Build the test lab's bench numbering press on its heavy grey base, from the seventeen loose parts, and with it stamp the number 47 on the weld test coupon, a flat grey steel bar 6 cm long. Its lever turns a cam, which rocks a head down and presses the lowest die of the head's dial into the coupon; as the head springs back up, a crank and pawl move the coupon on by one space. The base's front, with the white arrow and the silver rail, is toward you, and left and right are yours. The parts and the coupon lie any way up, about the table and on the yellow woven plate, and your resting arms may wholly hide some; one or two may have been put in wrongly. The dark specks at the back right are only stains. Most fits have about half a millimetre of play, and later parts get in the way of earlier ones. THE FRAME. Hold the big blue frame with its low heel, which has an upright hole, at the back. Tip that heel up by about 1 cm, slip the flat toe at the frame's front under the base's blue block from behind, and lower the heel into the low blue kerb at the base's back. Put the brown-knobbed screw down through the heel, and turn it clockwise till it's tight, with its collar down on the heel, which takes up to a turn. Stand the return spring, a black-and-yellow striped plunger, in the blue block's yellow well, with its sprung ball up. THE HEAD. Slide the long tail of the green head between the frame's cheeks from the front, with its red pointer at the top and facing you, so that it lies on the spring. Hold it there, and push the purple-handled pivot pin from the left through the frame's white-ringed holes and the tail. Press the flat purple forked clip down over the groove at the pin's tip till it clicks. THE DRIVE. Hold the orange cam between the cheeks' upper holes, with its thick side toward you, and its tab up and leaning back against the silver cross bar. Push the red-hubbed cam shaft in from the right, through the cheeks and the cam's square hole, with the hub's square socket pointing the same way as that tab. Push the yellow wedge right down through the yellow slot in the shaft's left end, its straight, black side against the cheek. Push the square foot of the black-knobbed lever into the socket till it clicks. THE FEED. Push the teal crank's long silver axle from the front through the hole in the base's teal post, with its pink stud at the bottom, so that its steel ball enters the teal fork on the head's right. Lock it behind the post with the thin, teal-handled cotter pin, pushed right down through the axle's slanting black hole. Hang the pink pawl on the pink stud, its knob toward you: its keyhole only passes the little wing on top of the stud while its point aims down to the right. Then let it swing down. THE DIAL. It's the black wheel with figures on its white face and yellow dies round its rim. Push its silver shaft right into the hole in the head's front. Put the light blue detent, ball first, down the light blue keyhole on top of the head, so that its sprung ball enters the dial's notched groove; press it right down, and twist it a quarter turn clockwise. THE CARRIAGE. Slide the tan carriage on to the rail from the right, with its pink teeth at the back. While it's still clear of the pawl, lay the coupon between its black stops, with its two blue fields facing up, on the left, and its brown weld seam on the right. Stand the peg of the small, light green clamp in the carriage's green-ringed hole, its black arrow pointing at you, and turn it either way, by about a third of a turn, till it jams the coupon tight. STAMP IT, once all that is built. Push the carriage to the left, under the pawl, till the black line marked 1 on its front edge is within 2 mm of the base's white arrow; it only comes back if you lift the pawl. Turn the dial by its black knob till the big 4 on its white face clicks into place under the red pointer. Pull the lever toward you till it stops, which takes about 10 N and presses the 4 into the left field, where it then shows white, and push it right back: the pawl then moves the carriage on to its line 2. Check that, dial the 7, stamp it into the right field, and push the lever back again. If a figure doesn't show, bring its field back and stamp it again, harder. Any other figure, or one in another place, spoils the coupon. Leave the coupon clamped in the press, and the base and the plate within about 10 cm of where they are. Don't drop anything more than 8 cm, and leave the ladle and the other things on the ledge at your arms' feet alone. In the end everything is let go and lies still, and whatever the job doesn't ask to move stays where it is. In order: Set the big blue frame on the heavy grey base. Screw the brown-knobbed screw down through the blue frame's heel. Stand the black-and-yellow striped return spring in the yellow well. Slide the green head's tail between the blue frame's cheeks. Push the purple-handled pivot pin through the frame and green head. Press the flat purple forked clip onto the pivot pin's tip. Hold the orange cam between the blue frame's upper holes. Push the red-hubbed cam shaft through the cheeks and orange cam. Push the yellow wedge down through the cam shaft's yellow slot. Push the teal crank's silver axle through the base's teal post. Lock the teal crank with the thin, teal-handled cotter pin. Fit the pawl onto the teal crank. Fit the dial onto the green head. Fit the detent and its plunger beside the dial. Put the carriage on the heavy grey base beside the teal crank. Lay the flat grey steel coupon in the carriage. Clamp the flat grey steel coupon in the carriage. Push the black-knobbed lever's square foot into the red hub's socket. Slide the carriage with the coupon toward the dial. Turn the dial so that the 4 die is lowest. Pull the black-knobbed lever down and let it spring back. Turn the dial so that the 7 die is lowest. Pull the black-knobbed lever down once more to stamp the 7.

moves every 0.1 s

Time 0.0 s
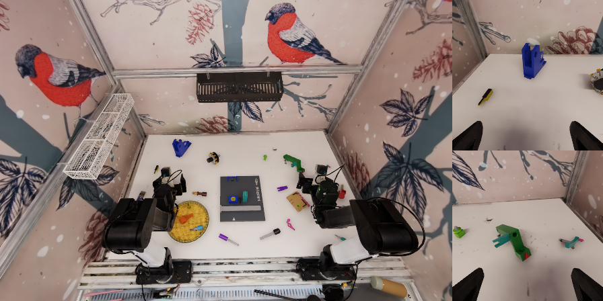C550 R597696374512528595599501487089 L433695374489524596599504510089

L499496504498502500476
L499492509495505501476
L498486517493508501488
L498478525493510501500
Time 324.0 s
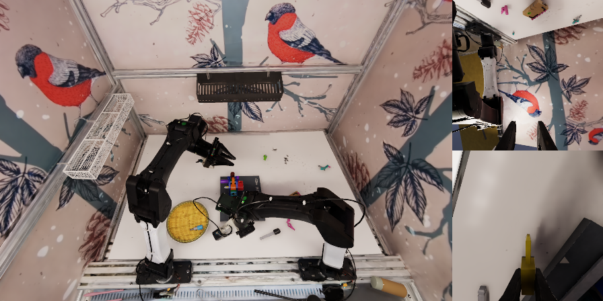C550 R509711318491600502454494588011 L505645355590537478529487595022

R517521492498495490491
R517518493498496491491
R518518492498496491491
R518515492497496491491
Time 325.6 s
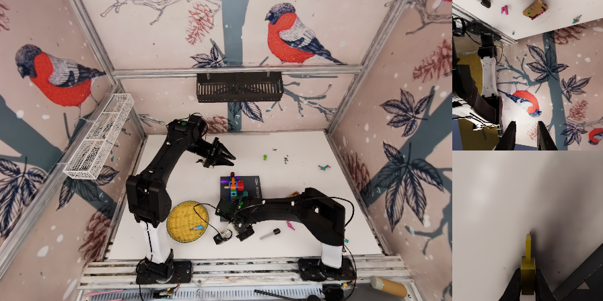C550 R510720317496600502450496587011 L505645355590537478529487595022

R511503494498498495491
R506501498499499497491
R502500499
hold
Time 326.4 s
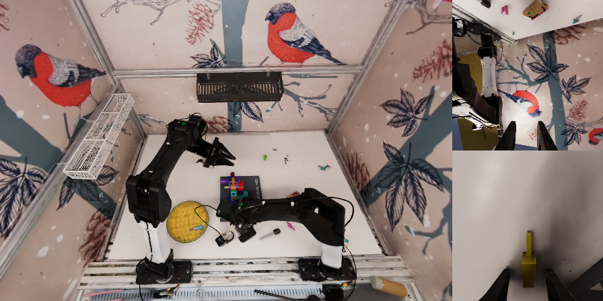C550 R513721316499600501449499586035 L505645355590537478529487595022

hold
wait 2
R498493500
R498485500
R498478500
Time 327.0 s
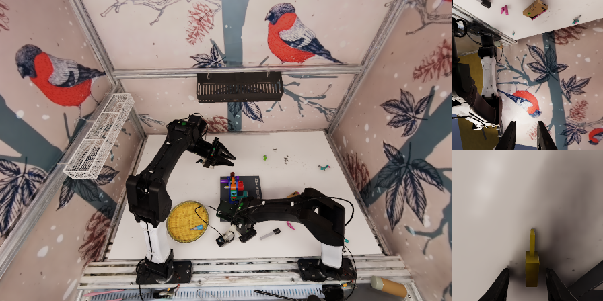C550 R514721316501600500449500586035 L505645355590537478529487595022

R497471501
R498468507501505510500
R502467512501511517500
R511467516500515522500 L505508494505505503515
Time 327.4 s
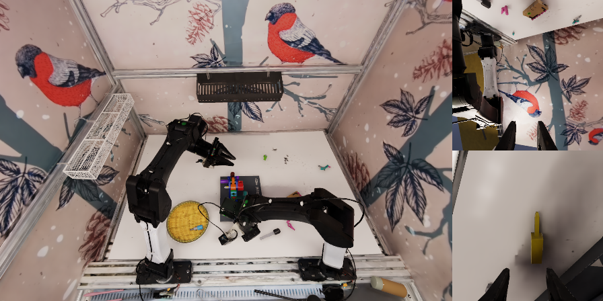C550 R516716316499600500450499587035 L505645355590537478529487595022

R514469521500518524500 L511516488509510506515
R514470524500518526500 L513522484513514508508
R513468524500517527500 L516525482515517510500
R503473519500512522500 L510521489512513508500
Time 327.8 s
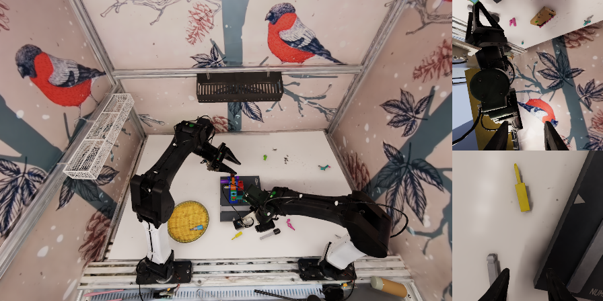C550 R528709323481598501471493595035 L509651350584547471542479588036

R502472519501510522500 L507519491512512507500
R506472520501510522500 L506517491513513507500
R509473518501509520500 L506515492512512506500
R511468522502509521500 L508516490512514506500
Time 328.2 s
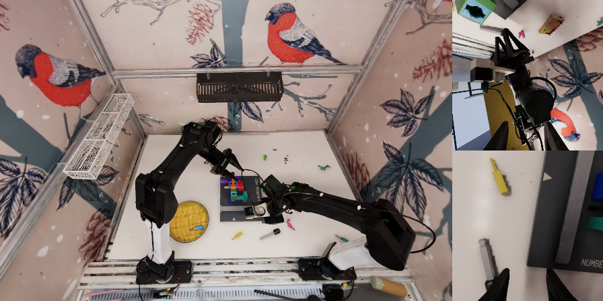C550 R535704329468594504486490598035 L511656346576555467554473580036

R511467523502508522500 L507517489512515507500
R512470520502508520500 L506516491512514506500
R514469521502508520500 L505516490512514506500
R514467520502507521500 L504517490512515506500
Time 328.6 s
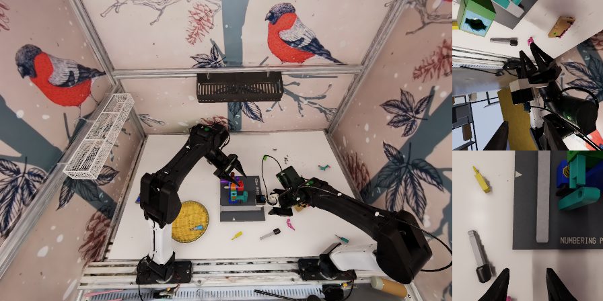C550 R543698336455589510500489599035 L513660342568563463566469568036

R514470518502506520500 L504516490511514506500
R516468518502507520500 L504518489511516506500
R516467517502507521500 L504520489511517506500
R513469515503506519500 L503518491510515505500
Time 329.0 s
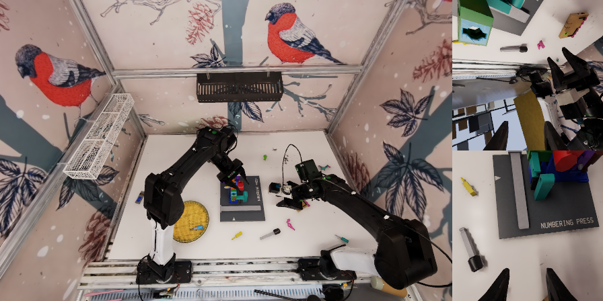C550 R552693342445582515515492599035 L515665338559570460577466554036

R514465518504507521500 L502519490511516506500
R515461520505508523500 L502521489512518506500
R510464518506506520500 L501518491509515506500
R509462519507507520500 L500521489509517506500
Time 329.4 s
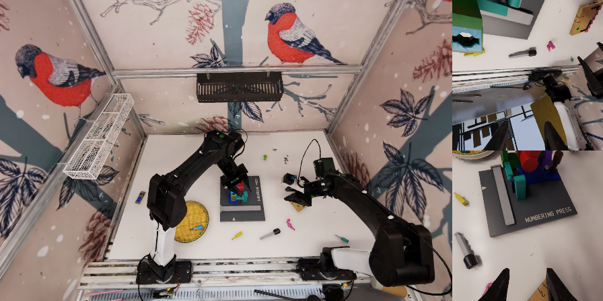C550 R560689346436574521528497596035 L516668334550577460586464537036

R509460520507508522500 L499524489510519507500
R513459523507512524500 L499527486511522508500
R512460523507513525500 L499528485511524508500
R503465518507508520500 L498529486511525508500
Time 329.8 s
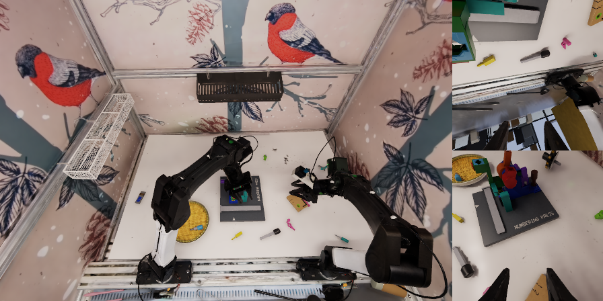C550 R565685350429564530540501592035 L517673330539583459592466518036

R497472512507504515500 L497529488512525508500
R494478507506500510500 L496529489512526508500
R494481505506500508500 L496529490512526507500
R496482504506500507500 L497530492512526506500
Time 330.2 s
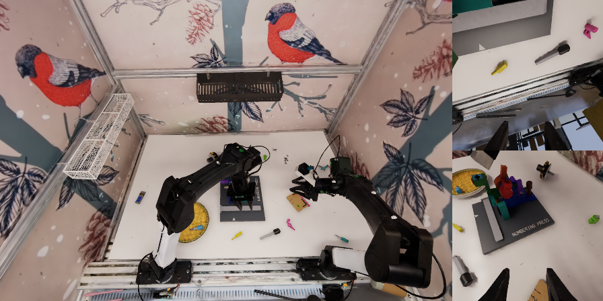C550 R565682352425557534543503590035 L516681324521590461595472488036

R496483504505500506500 L497530493511526506500
R497485503505500505500 L498530494511527506500
R498490502503500503500 L498530495511527506500
R500494502 L497530495510527507500
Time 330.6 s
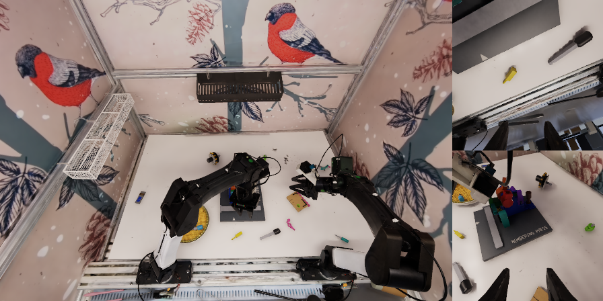C550 R564678353423552536543502590035 L515689320507594465590480462036

R500498501 L497530496510527507500
L497531496510528507500
L496531496510528507500
L497530498509526506500
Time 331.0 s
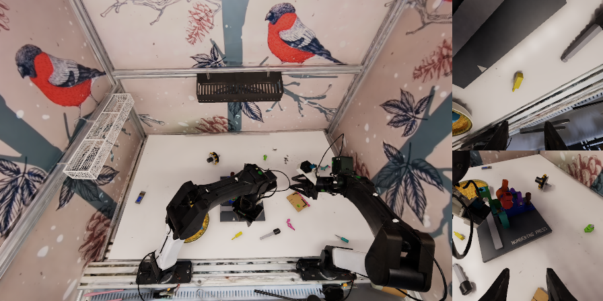C550 R564678353422552536543502590035 L514697317492596473578488438036

L498527500508523505500
L498523502507520505500
L499517504505514504500
L499515503505512504500
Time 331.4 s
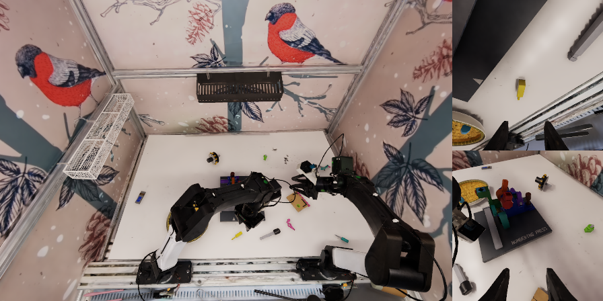C550 R564678353422552536543502590035 L514702316486597479566493425036

L498514503504511504500
L498514501504511504500
L498515500503511504500
L498515500503511504500
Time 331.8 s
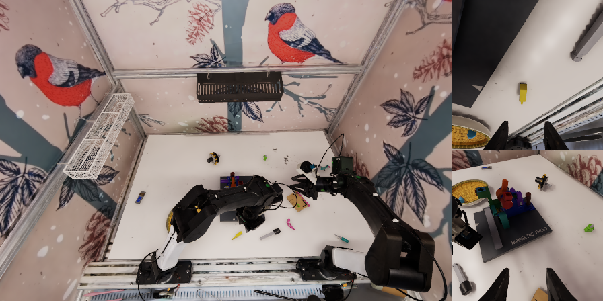C550 R564678353422552536543502590035 L514704315482597482559496420036

L498515500503510504500
L499512501503508504500
L499509502503505503500
L499507503502504503500
